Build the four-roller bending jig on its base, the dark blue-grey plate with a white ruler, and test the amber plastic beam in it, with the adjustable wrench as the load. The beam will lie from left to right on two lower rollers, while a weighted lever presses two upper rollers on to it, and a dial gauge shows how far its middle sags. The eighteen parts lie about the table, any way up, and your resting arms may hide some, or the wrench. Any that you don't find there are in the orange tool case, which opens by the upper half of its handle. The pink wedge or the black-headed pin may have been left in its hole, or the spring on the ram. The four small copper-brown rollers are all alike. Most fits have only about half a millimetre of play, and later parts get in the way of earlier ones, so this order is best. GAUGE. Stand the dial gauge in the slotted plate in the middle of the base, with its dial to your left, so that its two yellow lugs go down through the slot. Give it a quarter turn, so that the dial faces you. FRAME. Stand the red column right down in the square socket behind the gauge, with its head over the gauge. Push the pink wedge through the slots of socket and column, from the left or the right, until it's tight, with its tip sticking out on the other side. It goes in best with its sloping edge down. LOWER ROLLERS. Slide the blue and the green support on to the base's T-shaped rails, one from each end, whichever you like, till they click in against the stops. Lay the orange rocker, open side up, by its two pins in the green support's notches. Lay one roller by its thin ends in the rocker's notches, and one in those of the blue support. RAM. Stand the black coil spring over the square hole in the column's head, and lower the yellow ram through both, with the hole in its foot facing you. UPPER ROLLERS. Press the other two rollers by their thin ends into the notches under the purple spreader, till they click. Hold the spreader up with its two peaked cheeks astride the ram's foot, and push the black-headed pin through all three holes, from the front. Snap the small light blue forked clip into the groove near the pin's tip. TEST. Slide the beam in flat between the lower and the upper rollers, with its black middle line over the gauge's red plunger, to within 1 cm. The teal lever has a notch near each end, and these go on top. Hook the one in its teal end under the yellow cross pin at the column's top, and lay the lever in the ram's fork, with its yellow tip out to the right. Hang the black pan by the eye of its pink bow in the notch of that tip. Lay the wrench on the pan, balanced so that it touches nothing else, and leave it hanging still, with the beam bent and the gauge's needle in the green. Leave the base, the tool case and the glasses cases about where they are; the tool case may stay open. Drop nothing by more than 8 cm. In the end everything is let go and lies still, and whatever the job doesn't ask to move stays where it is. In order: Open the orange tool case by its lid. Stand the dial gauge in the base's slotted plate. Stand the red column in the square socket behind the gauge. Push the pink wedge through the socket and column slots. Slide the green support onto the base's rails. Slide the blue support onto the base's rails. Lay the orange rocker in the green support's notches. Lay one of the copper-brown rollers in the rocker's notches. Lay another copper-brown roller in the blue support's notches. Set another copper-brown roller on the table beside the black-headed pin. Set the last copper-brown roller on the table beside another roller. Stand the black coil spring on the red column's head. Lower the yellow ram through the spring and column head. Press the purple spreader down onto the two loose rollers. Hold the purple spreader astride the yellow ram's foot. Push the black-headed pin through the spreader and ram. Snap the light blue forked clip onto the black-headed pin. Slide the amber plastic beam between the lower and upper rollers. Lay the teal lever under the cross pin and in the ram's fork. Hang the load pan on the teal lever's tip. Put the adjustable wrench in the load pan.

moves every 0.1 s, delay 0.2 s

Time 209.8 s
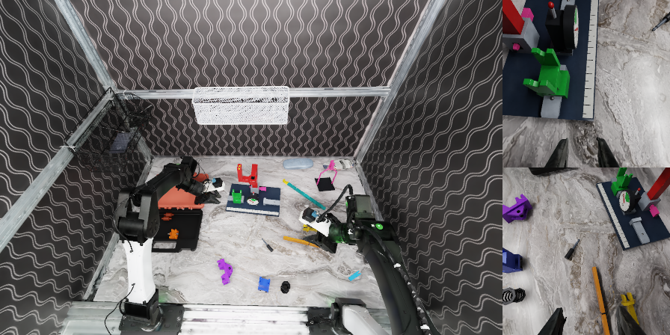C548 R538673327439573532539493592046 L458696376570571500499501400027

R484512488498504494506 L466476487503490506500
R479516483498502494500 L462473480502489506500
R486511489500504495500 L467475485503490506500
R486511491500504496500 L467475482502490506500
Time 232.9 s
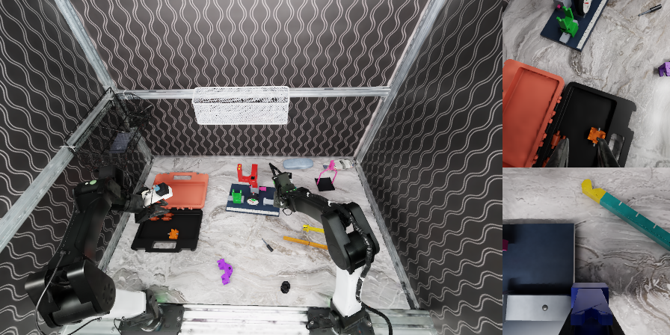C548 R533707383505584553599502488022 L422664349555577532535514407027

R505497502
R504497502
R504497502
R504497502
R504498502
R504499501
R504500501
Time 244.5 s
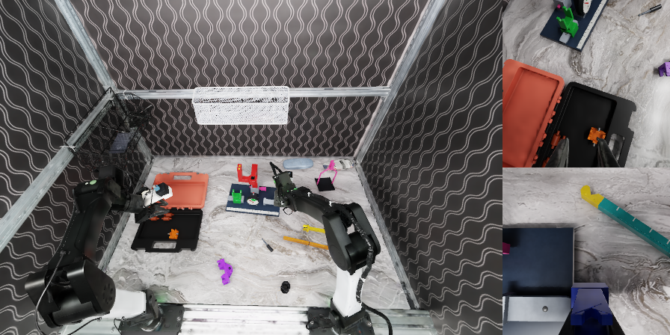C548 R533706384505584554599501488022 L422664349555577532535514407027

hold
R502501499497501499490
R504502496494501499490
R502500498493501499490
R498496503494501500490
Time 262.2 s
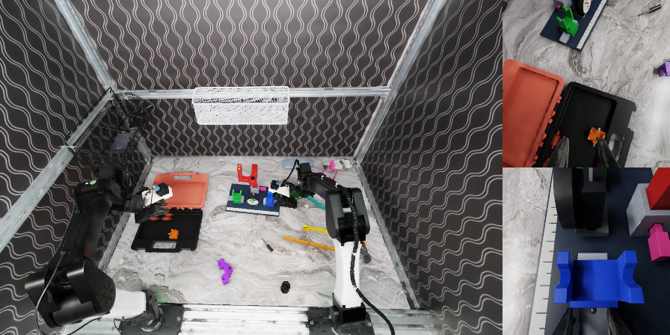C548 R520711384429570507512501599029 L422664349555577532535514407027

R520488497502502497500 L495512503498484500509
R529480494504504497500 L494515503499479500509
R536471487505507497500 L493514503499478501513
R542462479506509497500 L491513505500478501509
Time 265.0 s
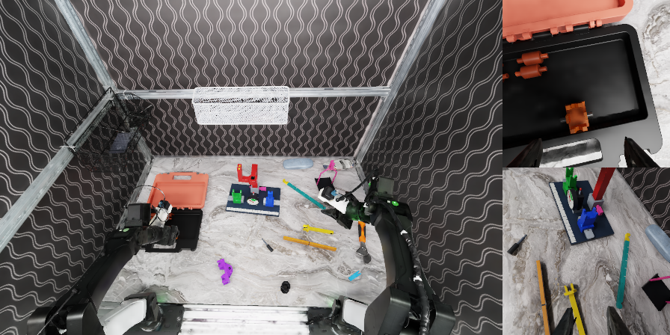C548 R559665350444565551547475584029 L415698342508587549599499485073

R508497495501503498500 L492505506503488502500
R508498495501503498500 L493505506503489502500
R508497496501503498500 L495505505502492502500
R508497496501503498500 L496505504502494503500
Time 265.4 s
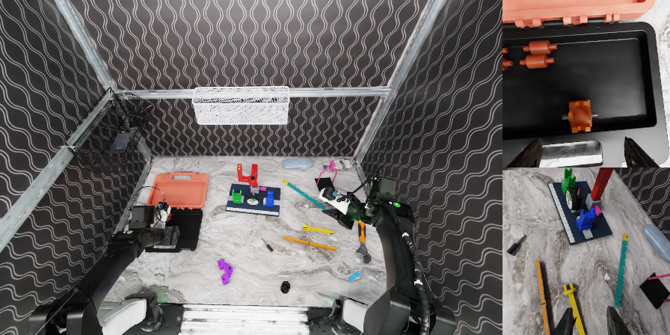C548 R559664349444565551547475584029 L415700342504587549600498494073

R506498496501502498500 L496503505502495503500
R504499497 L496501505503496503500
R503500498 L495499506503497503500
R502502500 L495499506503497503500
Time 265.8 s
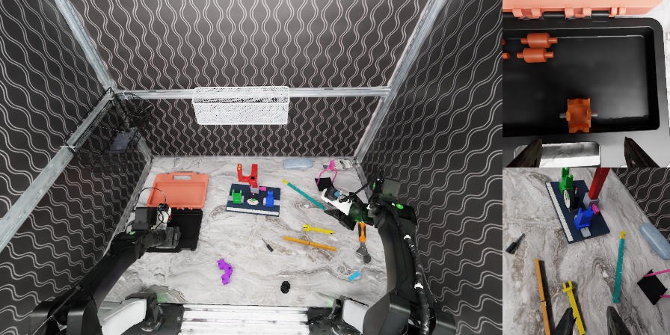C548 R560663348446565553549473583029 L415702341503588548600498497073

R501502500 L496498506503498503500
R501502500 L496498506503498502500
R501502501 L496499505503498502500
R501502501 L497499503
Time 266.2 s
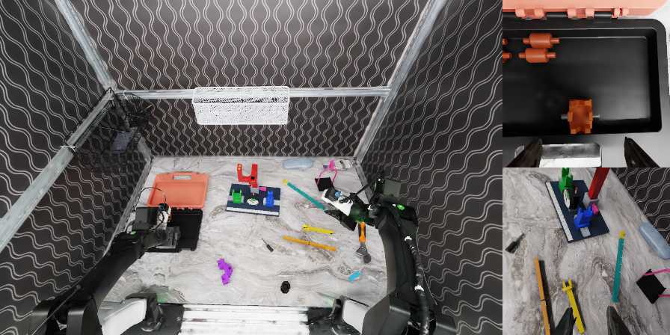C548 R560663348446565553549473583029 L415701342502587549600499498073

R501502500 L498500501
hold
hold
hold
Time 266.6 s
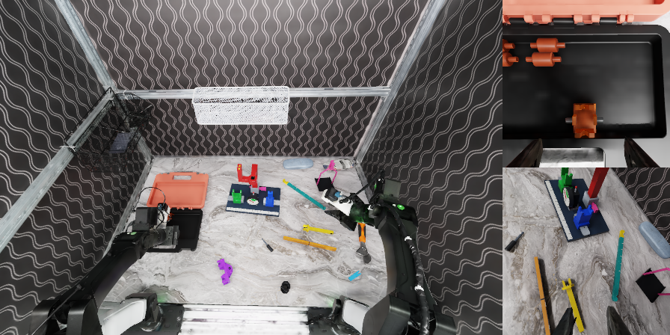C548 R561663348446566553549473583029 L414701343500586551600501500073

hold
L501502501
L501504503
L501506504
L501508505501500500500
L501508504
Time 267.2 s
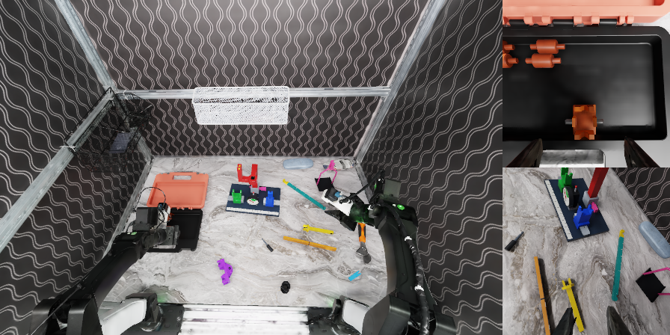C548 R561663348446566553549473583029 L414702343500586551600501499073

L500507504
L500507505
L500506506
L500507505
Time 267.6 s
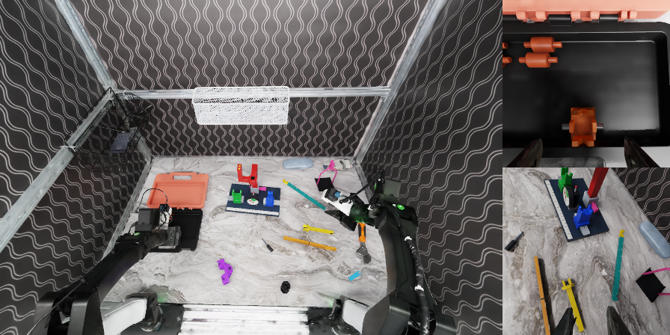C548 R561664348446566553549473583029 L414705344500586551600501499073

L499507505
L499506504
L499507504
L500507505
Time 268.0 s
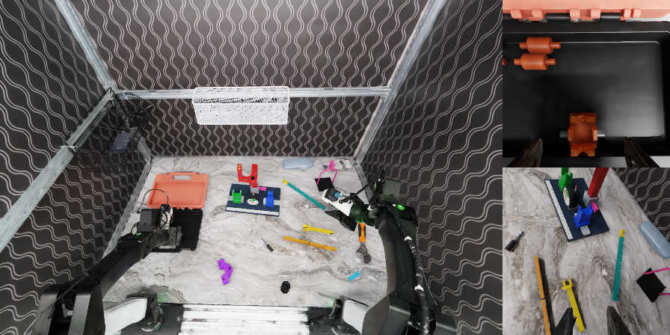C548 R561664348446566553549473583029 L414707345500586551600501499073

L500507504
L500508504
L499508504
L499507504
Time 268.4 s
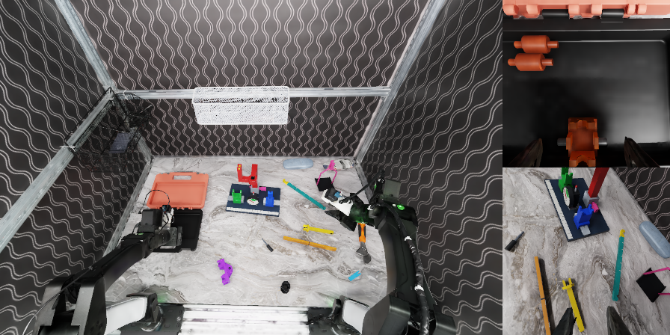C548 R561664348446566553549473583029 L414710346500586551600501499073

L500507503
L500507503500500500500
L500506502
L500505501
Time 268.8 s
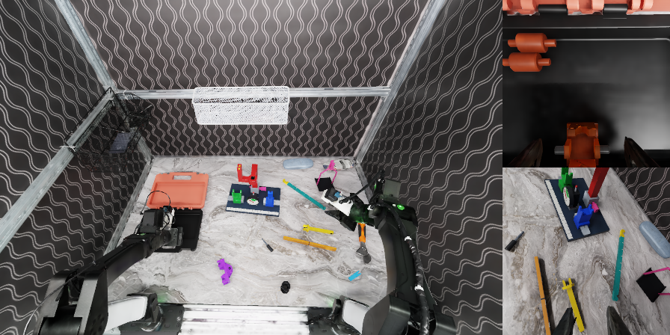C548 R561664348446566553549473583029 L414712346500586551600501499073

L500504499
L500503498
L500503498
L500503498
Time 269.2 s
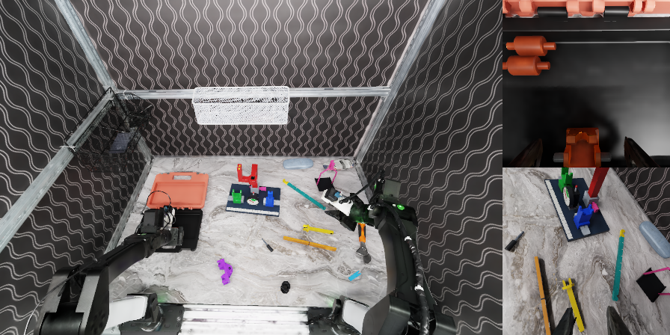C548 R561664348446566553549473583029 L414712347500585552600501499073

L500503498
L500503498
L500503497
L500502497
L500502497
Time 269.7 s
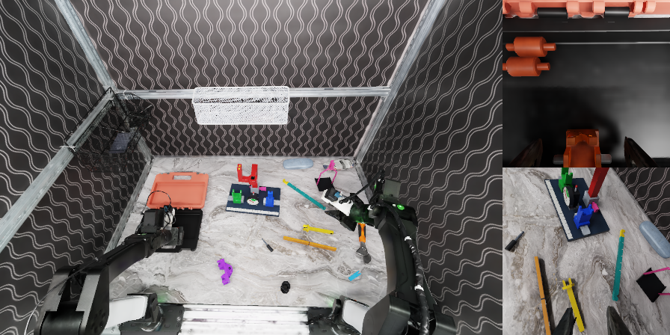C548 R561664348446566553549473583029 L414712347500585552600501499073

L500502497
L500502497498500500460
L500502497498500500460
L500502497498500499460
L500502497498500499460
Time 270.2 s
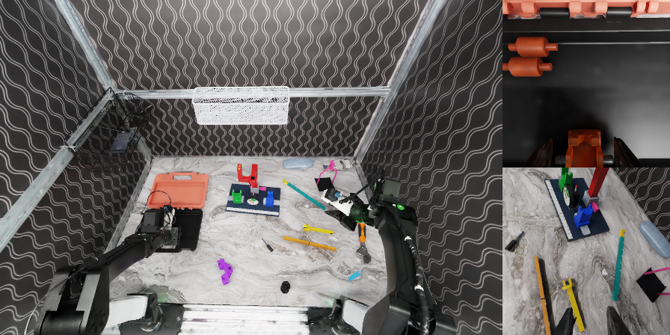C548 R561664348446566553549473583029 L414712347499585552600502500043

L501502497498500499460
L501502497498501499460
L501502497
L501502497
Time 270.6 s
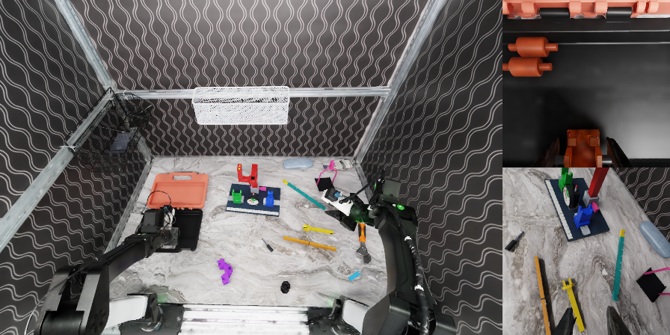C548 R561664348446566553549473583029 L414712347499585552600502500043

L502502497
L502502497
L502502497
L502502497
L502502497
L501502497
L500500493497500499490
L500497489495500499490
L501488484494500499490
L503479482495499499490
L513472484497499499490
L522466490
L533470495501501500490
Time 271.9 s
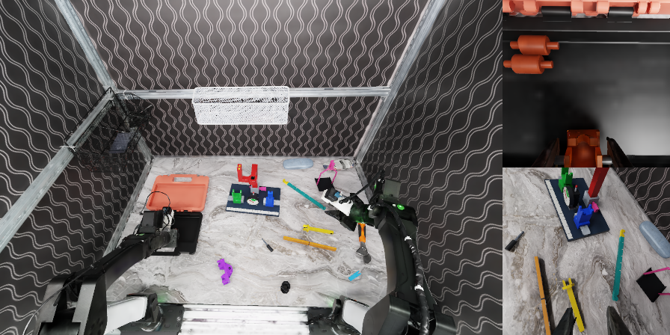C548 R561664348446566553549473583029 L415709343499588548600501500043

L536475499502501500490
L538477503504500500490
L523479508506498500490
L525479511507498499490
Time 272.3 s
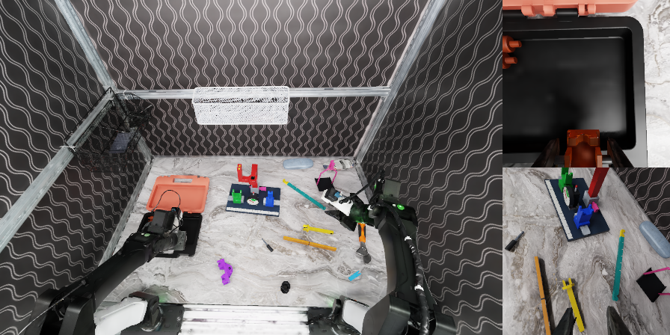C548 R561664348446566553549473583029 L429705338503590544600501492044

L529481511507499499490
L540480510507502499490
L534481512507501498490
L533482512507500498490
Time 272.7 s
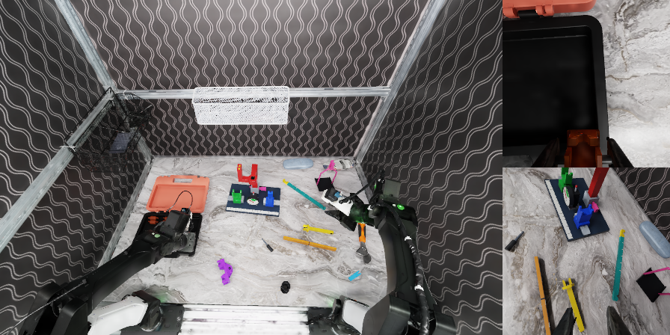C548 R561664348446566553549473583029 L440703336505589545599502487044

L536484511507501498490
L543485511507502498490
L536484511507501497490
L537485513507501496490
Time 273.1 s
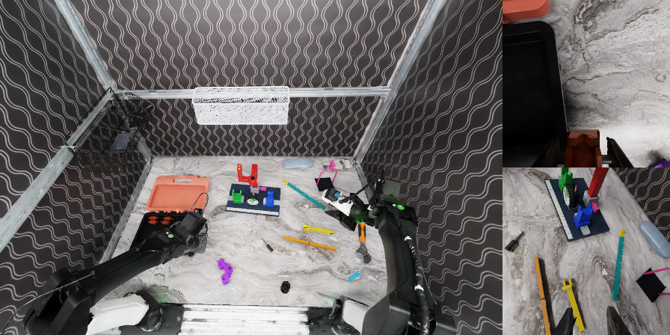C548 R561664348446566553549473583029 L449703335506589544598502482044

L541486512507502496490
L548488512507503496490
L541486512508502495490
L541487512508502495490
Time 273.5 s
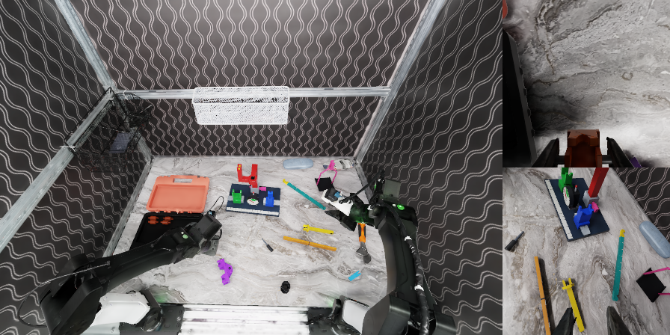C548 R561664348446566553549473583029 L460704334508590543597503476044

L543489512507502495490
L548491511507503495490
L552493509506504495490
L550494509506504495490
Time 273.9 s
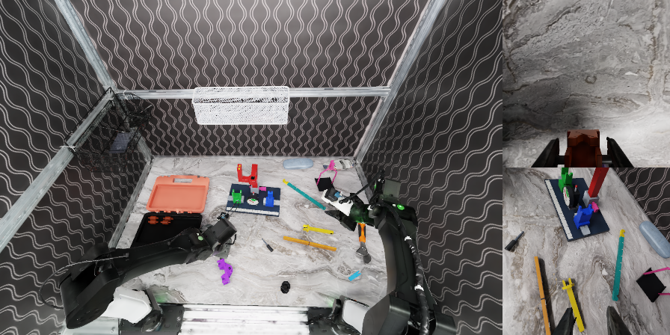C548 R561664348446566553549473583029 L472706332510590543595503470044

L539491511507502495490
L535493512507501494490
L530494512507501494490
L528494513506500494490
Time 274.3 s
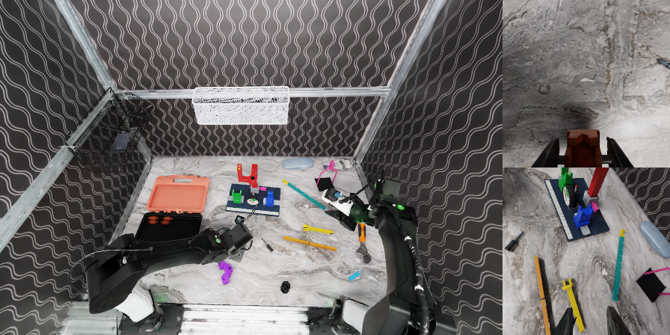C548 R561664348446566553549473583029 L481709331512590542594503466044

L524496512506500494490
L520496513506500494490
L519497512506500494490
L516497511506500495490
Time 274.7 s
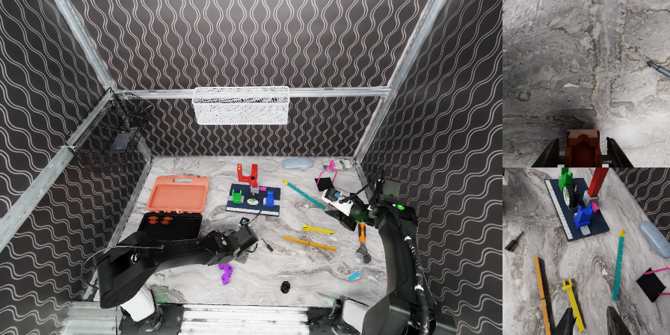C548 R561664348446566553549473583029 L485712331514590542593503464044

L513497510505500496490
L510498509505499497490
L508500508504499497490
L507500508504499497490
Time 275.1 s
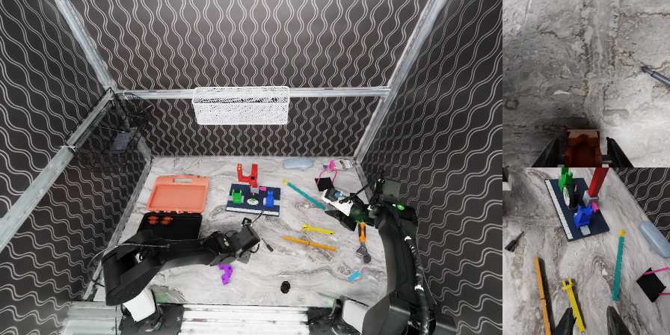C548 R561664348446566553549473583029 L487714332515589543593502464044

L506500507504499498490
L504500506504499499490
L503500505503499499490
L503500504
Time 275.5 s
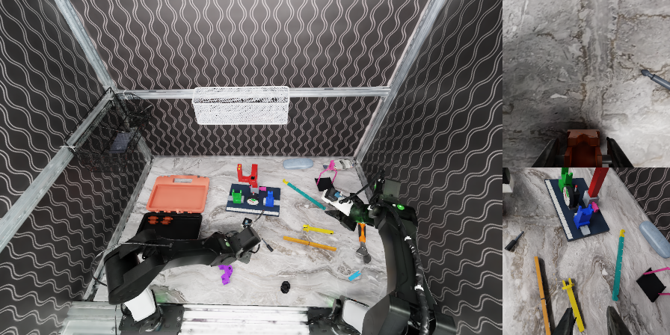C548 R561664348446566553549473583029 L488714333516588544593501464044

L503500504
L502500504
L503500504
L502500504
L501500503
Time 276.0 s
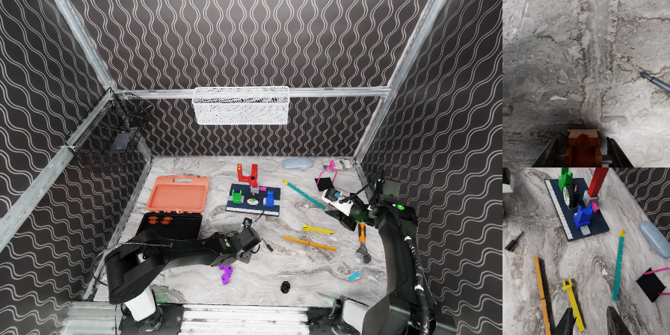C548 R561664348446566553549473583029 L488714333516588545594501465044

hold
hold
hold
hold
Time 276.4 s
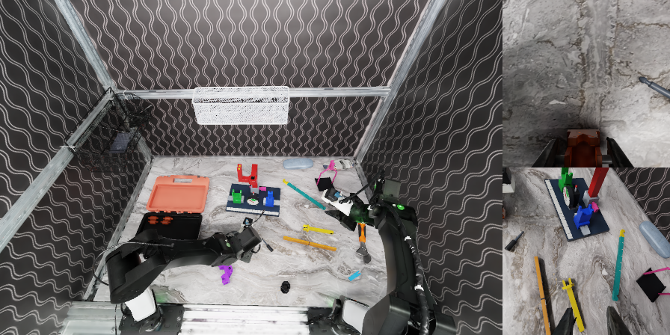C548 R561664348446566553549473583029 L488714334516587546594501465044

L499500500500500500531
L499500500500500500531
L500500500500500500528
L501498500
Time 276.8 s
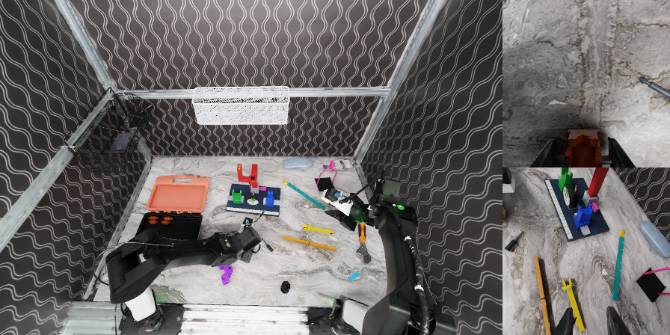C548 R561664348446566553549473583029 L488715333516587546594502465072

L502497501
L502497501
L501497501
L500496499
L499494498500500501500
L497488496
L496482494
L500472493500504499500
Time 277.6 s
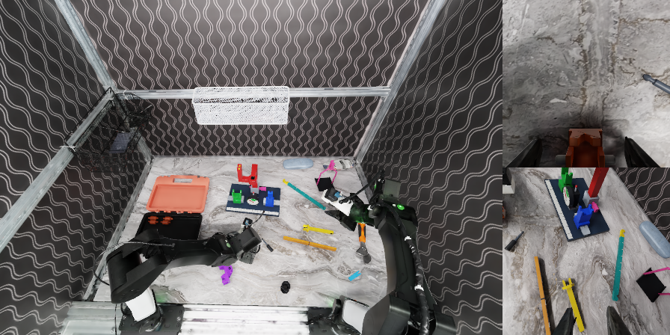C548 R561664348446566553549473583029 L487715333514588545594503465074

L504464493501506496500
L507462496503513493500
L509465498504519491500
L507475499503521492500
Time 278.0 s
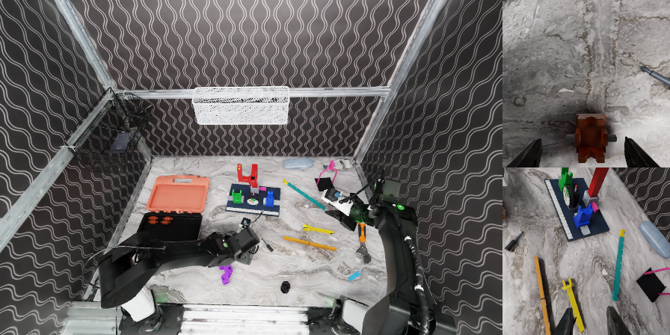C548 R561664348446566553549473583029 L486709332517587546593502462074

L505484499503520493500
L505489499502519493500
L507488499503519492500
L508484500504522490500
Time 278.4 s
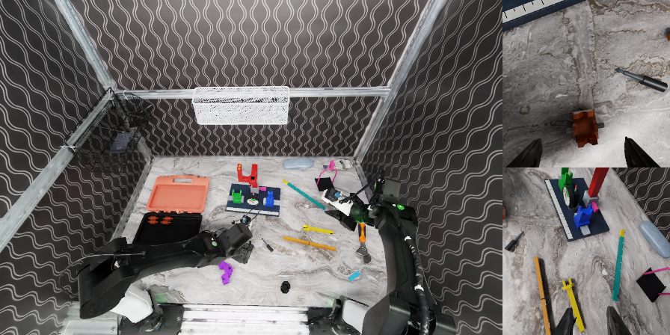C548 R561664348446566553549473583029 L486704331529585544585498447074

L508482500505526488500
L508482500506529487500
L508482499507531486500
L510483498507532486496
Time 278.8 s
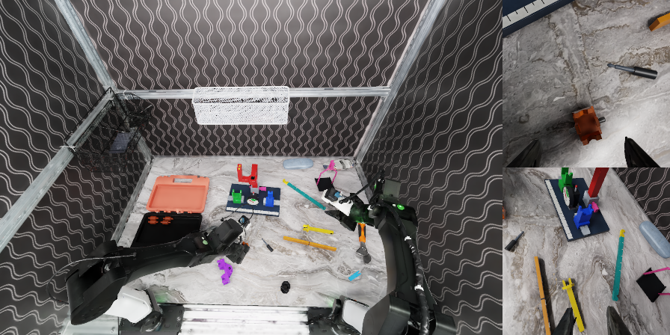C548 R561664348446566553549473583029 L484703332541583539574494433074

L510482497508533486500
L510483496508533485500
L509483495508534485500
L509485494508534484500
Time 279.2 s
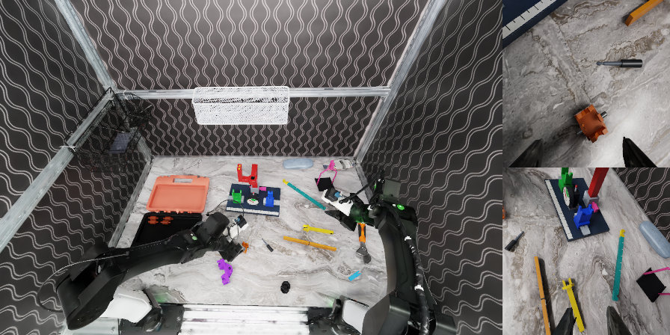C548 R561664348446566553549473583029 L483703333556578529556490417070

L509486494509534484500
L507492492508534485500
L505495491507534486500
L505495491506534486500
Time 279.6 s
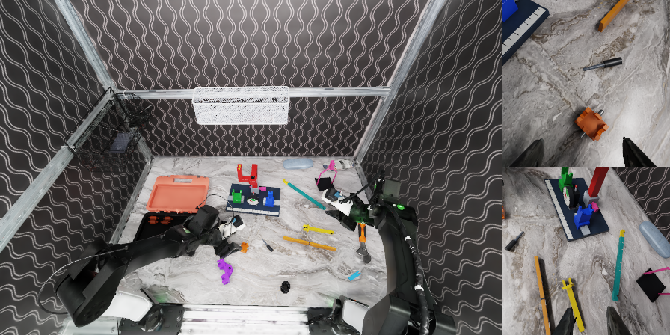C548 R561664348446566553549473583029 L482702334570570516532490406070

L505492493507534485500
L506491494507533484500
L504492492506532484500
L502494491505531484500
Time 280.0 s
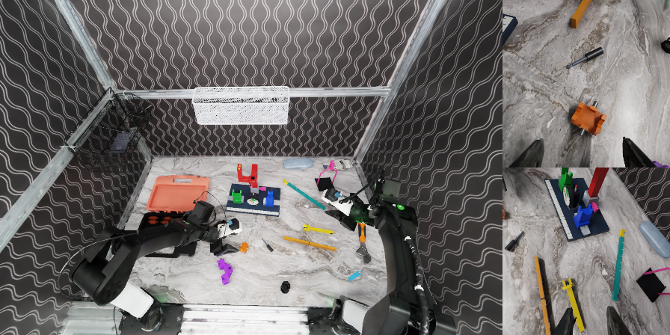C548 R561664348446566553549473583029 L481704335577564499505492400070

L501495491504529485500
L502492490502522487500
L502492490501518488500
L502492491500515488500
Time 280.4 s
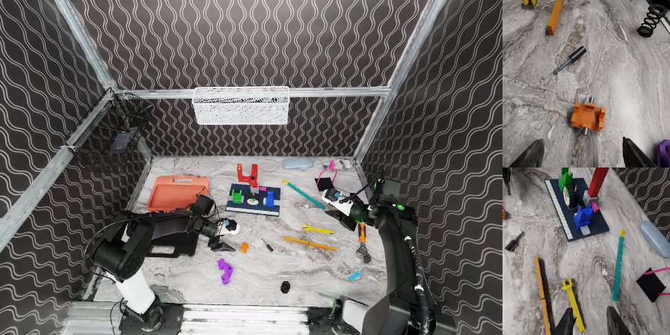C548 R561664348446566553549473583029 L480707335579558482480496402070

L502493496500513489500
L502493499499510490500
L503492499498507492500
L503490498497505492500
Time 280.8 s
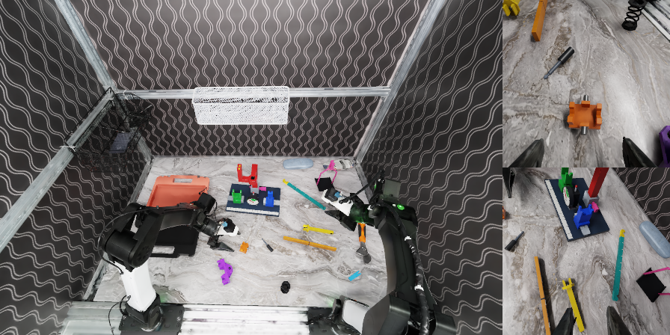C548 R561664348446566553549473583029 L480709336579556474468501405070

L503490497497503493500
L503489496496502493500
L503489497496501493500
L504489497496501493500
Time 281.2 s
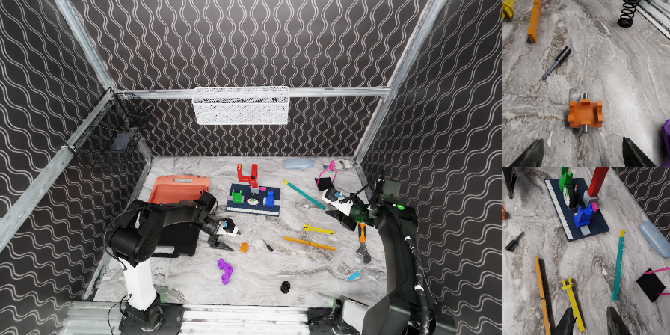C548 R561664348446566553549473583029 L480709336579555472466502406070

L504489497496501494500
L503490498497501494500
L503492498498501496500
L501496498498500497500
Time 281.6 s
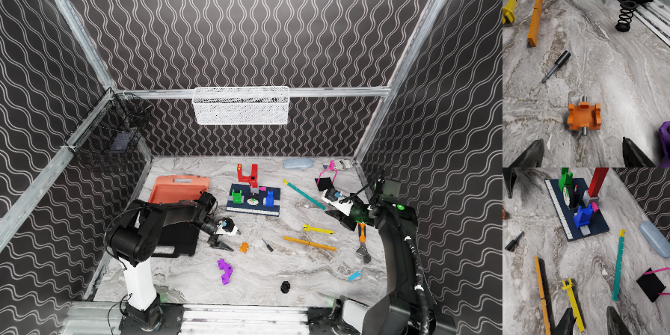C548 R561664348446566553549473583029 L480707335581551470465501406070

L501498499
hold
hold
hold
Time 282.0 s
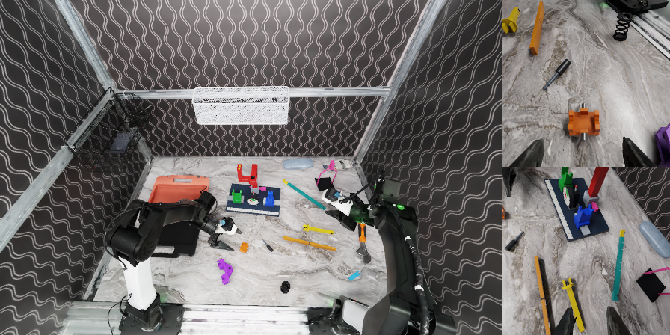C548 R561664348446566553549473583029 L481706335582549469465500406070

hold
L501503500
L503506500501500501500
L504506500
L505508499
L505510498
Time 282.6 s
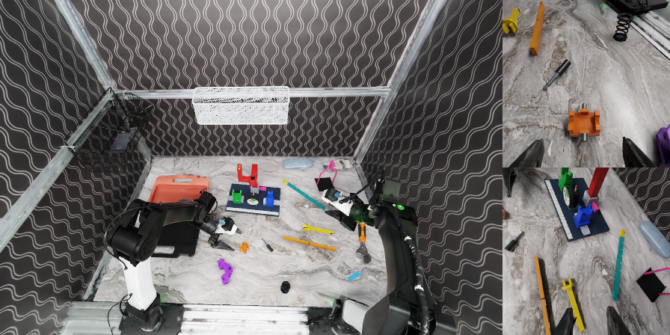C548 R561664348446566553549473583029 L481706336582549470465501406070

L506511497
L506512495
L506512494
L505512495
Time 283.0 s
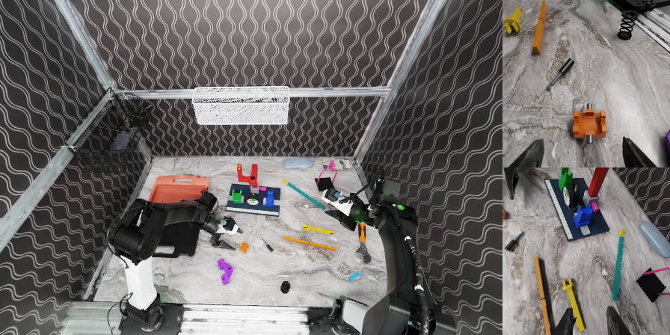C548 R561664348446566553549473583029 L482708336582549470465502406070

L505512495
L506512495
L505512494
L505512494
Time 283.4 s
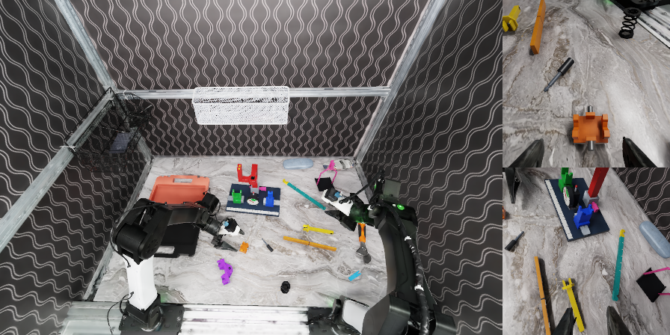C548 R561664348446566553549473583029 L484710336582549470465502406070

L505512494
L505512495
L505512494
L505513495
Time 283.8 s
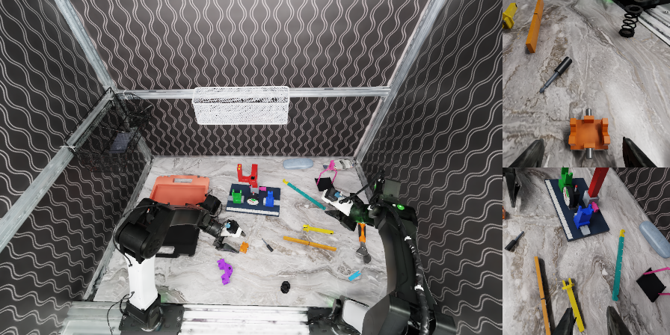C548 R561664348446566553549473583029 L485712335582548470465501406070

L505512495
L505513494
L504513493500501502500
L503511494
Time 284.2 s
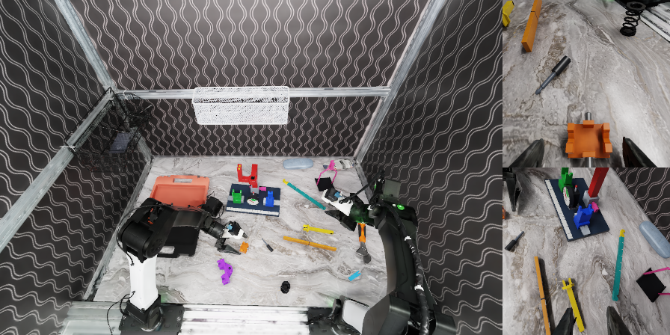C548 R561664348446566553549473583029 L487714334582548470465501406070

L501509496
L501506497
L501505497
L501505497
